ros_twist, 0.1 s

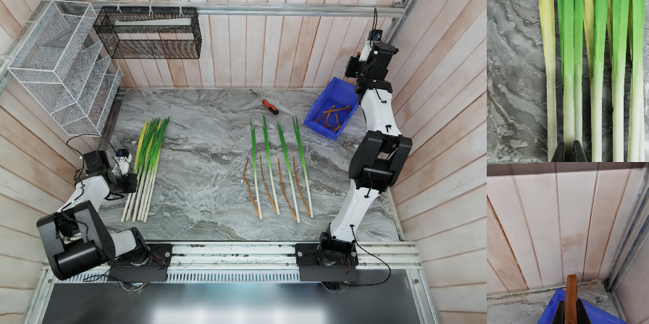R 606 -436 291, 94 -14 -32, -15 -99 -1, 4. L 249 377 36, 44 -4 -90, -1 -100 3, 8. Camera -140 -26 895, 48 -1 -88, 0 -100 1

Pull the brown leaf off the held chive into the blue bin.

right_twist: {linear: {x: 0.003, y: -0.006, z: -0.002}, angular: {x: 0.00, y: 0.00, z: 0.00}}
right_gripper: {position: 0.004}
left_twist: {linear: {x: -0.002, y: -0.004, z: -0.009}, angular: {x: 0.00, y: 0.00, z: 0.00}}
left_gripper: {position: 0.005}
